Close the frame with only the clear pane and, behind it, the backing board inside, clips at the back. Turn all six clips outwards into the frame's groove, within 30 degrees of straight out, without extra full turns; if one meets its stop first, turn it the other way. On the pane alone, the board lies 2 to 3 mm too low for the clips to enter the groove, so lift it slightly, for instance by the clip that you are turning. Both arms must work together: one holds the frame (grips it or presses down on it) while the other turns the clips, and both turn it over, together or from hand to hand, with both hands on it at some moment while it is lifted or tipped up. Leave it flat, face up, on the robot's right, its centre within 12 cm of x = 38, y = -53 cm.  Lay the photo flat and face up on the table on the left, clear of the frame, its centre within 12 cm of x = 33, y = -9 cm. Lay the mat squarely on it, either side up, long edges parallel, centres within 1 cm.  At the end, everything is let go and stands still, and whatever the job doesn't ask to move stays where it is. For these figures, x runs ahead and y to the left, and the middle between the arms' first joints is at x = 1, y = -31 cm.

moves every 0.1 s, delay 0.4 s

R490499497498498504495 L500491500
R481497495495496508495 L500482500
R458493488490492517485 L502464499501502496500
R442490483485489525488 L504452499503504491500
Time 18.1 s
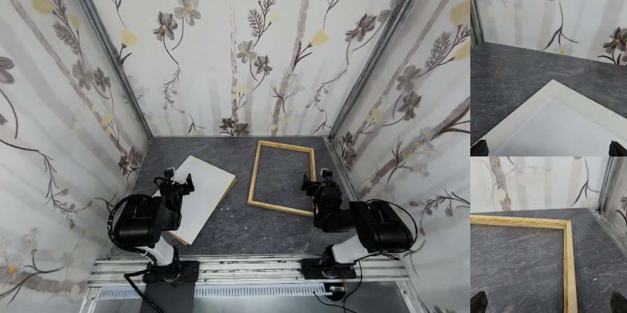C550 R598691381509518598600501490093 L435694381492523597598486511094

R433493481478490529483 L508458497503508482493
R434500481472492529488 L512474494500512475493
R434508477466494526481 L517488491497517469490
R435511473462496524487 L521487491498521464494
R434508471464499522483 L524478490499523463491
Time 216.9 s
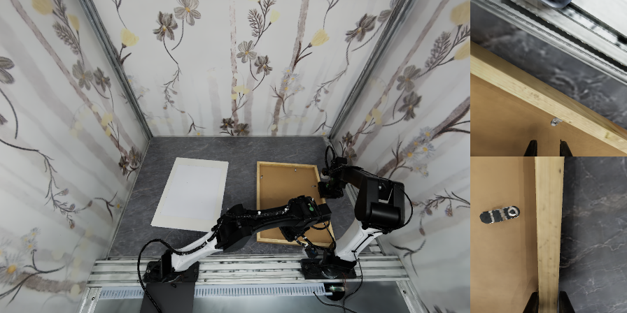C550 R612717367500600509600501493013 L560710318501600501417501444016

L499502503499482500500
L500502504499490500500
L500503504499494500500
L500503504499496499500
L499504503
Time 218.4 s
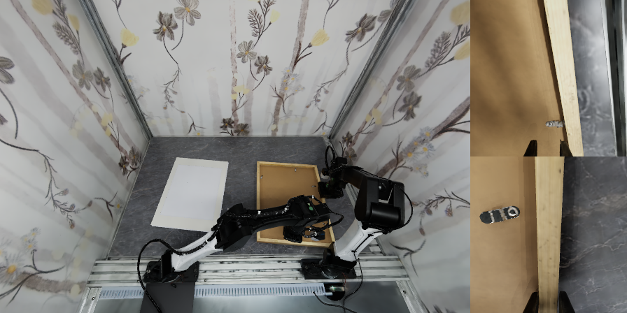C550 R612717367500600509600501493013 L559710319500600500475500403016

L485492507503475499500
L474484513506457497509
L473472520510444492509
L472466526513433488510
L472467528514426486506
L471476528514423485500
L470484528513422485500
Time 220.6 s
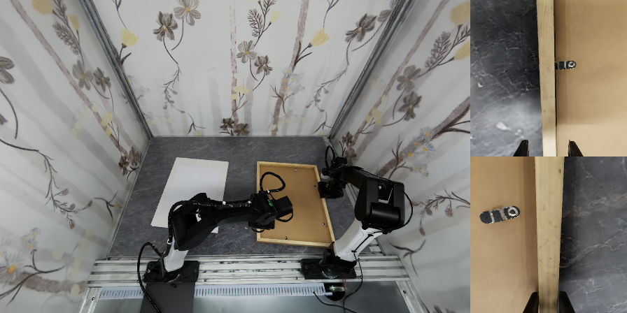C550 R612717367500600509600501493013 L529708331503598522600499490030

L501498501
hold
hold
hold
hold
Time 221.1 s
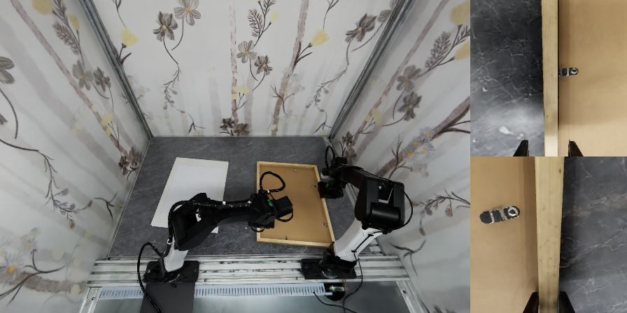C550 R612717367500600509600501493013 L528708332502597525600500492030

hold
hold
hold
L500504499
L500507498500499500500
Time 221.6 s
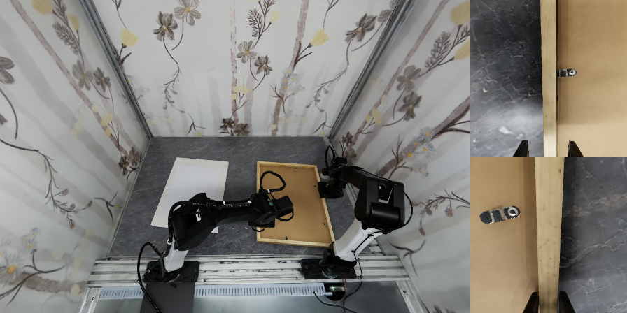C550 R612717367500600509600501493013 L529707333502597525600500492030

L501513498
L500517498
L499520498
L498522497
L498521498
L499520498
L498518498500499501500
L498517498
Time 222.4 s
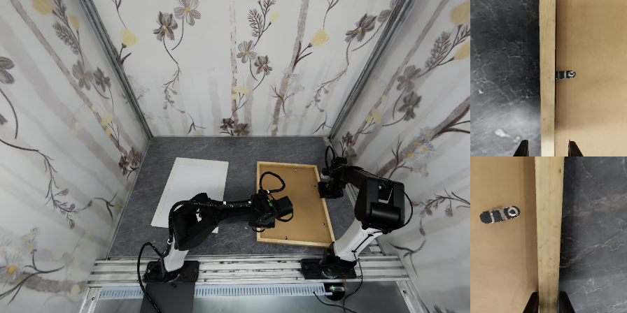C550 R612717367500600509600501493013 L529709333503597525600499493030

L497517497
L497515497
L497513497
L497512497
L497511497
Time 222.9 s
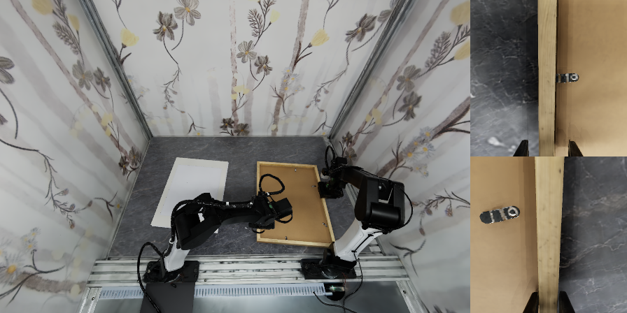C550 R612717367500600509600501493013 L529712333503597526600499494030

L497511497
L496511497
L496510497
L498506498
hold
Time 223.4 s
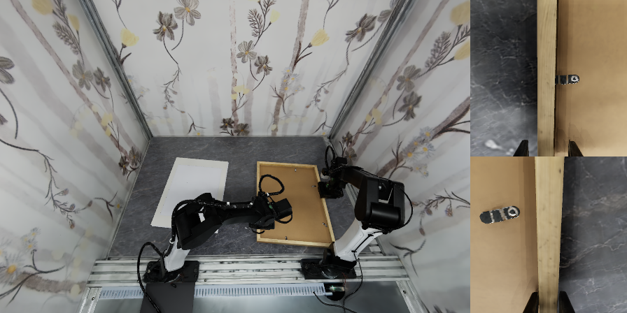C550 R612717367500600509600501493013 L530713333503597526600498494030

hold
hold
hold
hold
L500499500500500500471
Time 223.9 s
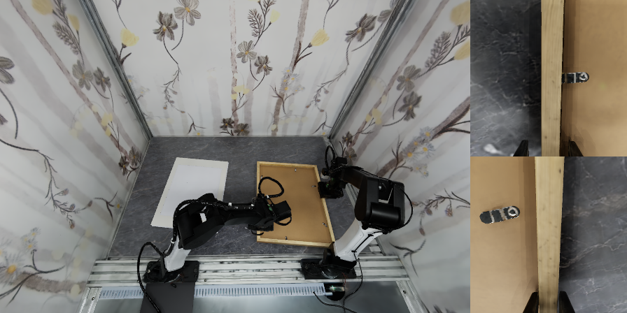C550 R612717367500600509600501493013 L529716332501597525600500494030

L500499500500500500471
L499500500500500500489
L500500499500500500489
L500500499500500500489
L500499500
L500500500
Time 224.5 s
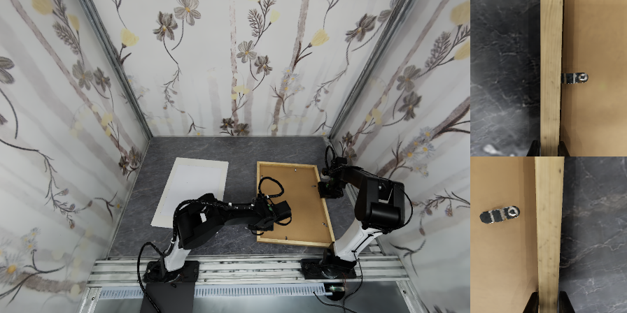C550 R613717367500600509600501493013 L529716332502597525600500494013

R500500500500500500520 L500499500
R500500500500500500520 L500500500
R500500500500499500516
R500500500500497499500
R500500500500496499500
R500500500500496499500 L499500500
R500494500500496500500 L499500500
R499488500 L500500500
R499481500 L500500500
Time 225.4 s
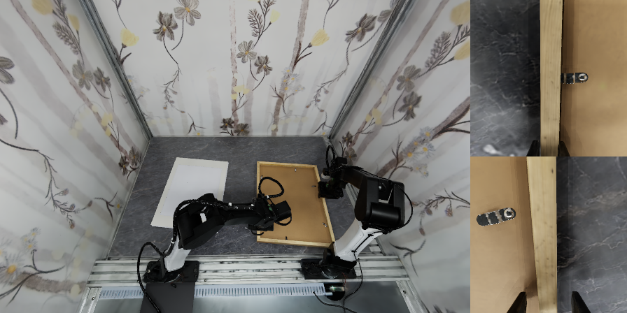C550 R613717367500600509599501489031 L529716332502597525600500494013

R500474501 L500500500
R497471490501490499494
R494472477501482498494
R487474454498467497489
R482480433495457497492
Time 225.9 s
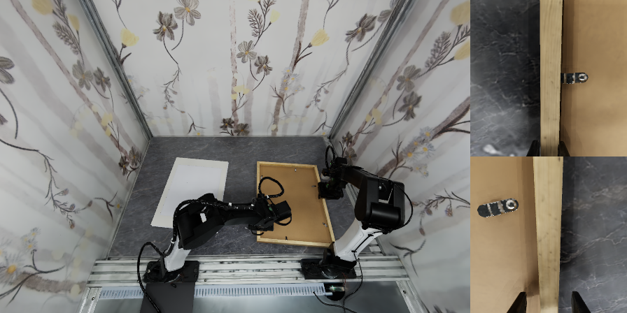C550 R612716365499600507600501492031 L529716332502597525600500494013

R479489425492451497495
R480494426492449498500
R485505446494459498500
R490512463495469499500
R495515481496481499500
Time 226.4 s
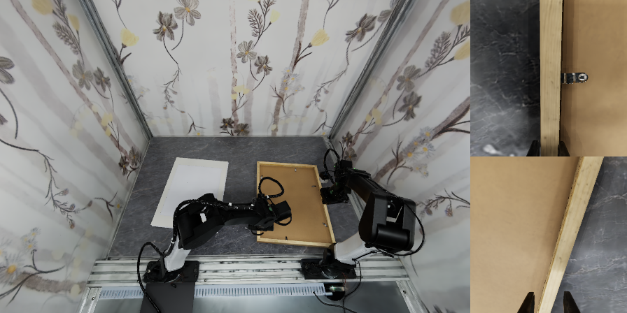C550 R609708352500600508598499520019 L529716332502597525600500494013

R497514492498488499500
R499508500500493499500
R500504501500496499500
hold
hold
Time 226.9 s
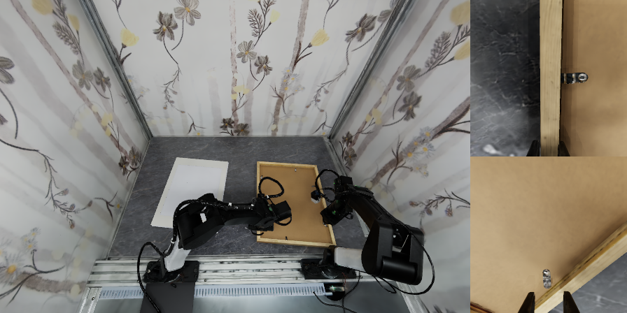C550 R605711334499600500582500557018 L529716332502597526600500494013

R499500498
R499500498
R499500497
R499500497
R499500497
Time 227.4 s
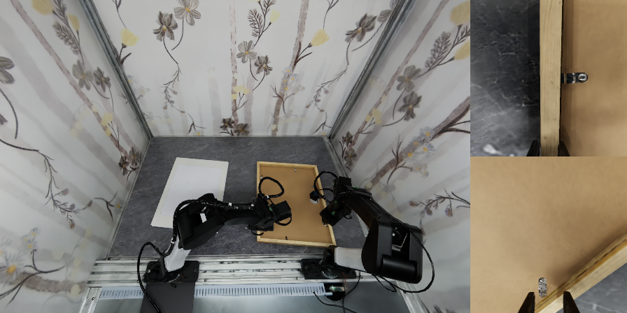C550 R605713335500600502580499560018 L529716332502597526600500494013

R499500498
R499500498
hold
hold
hold
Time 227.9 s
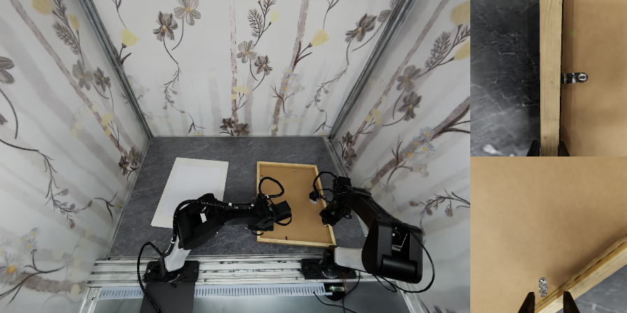C550 R605713335501600502579498561018 L529716332502597526600500494013

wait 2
R499501499
R499502497501501501500
R498503496500502501500
R498502496501503500500
R499499500502503500500
R500499502503502500500
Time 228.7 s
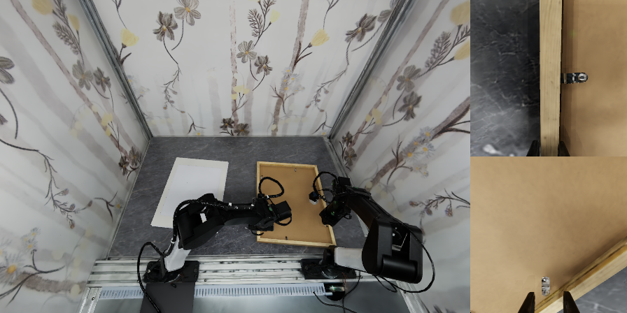C550 R605713334500600501579499561018 L529716332502597526600500494013

R500498503503502500500
R500498503503502500500
R500498504503502500500
R500498504503502500500
R500499503
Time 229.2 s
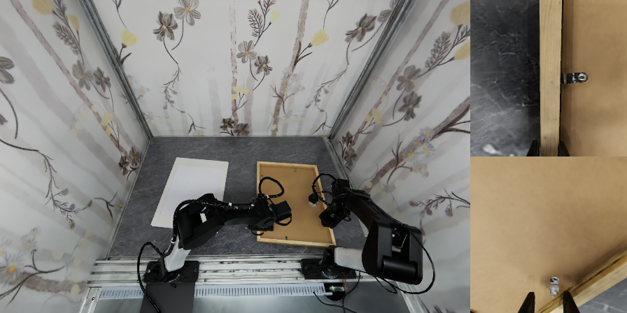C550 R604714332500600499580501560018 L529716332502597526600500494013

R500499502
hold
hold
hold
hold
R500502501
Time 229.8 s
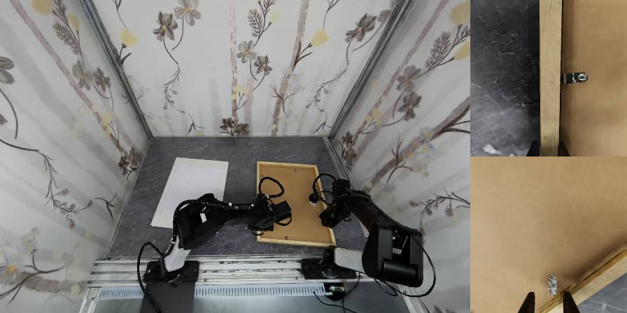C550 R604714333500600501581499559018 L529716332502597526600500494013

R500503501
R500507501
R499509500
R499509500
R500508500
R500507501
R500508501
R500509500
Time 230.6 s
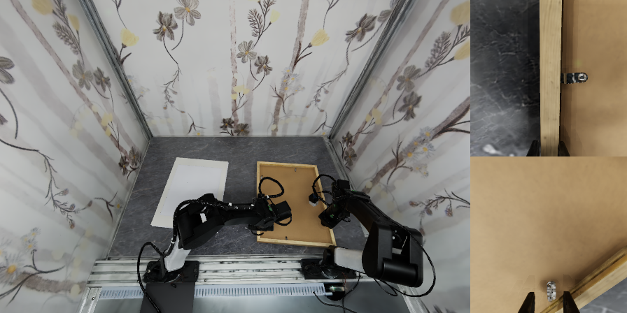C550 R604715333500600502581498559018 L529716332502597526600500494013

R500508500
R500507500
R500505500
R499505499
R500504499
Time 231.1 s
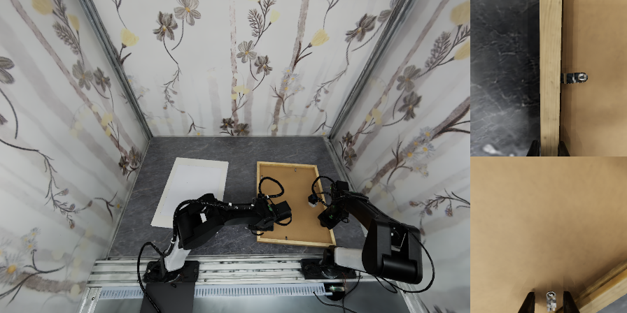C550 R604717333500600503581498559018 L529716332502597526600500494013

R500504498
R500503498
R500503498
R500503498
R500503498
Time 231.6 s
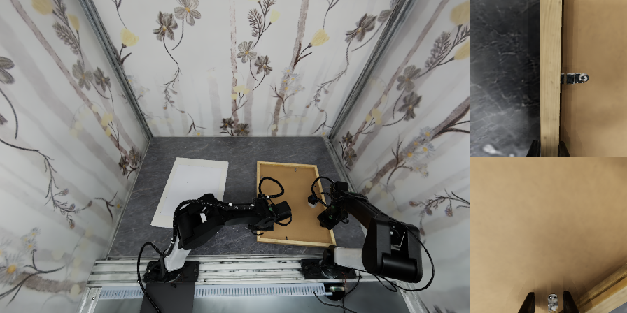C550 R604718333500600502581499559018 L529716332502597526600500494013

R500503499
R500503498
R500503498
R500503498
R500503498
R501502500498500500482
R502501502498500500482
R501502501498500501494
R501502500498499501494
R500498500499499501494
R500495500
R501495500
R502495501500498500494
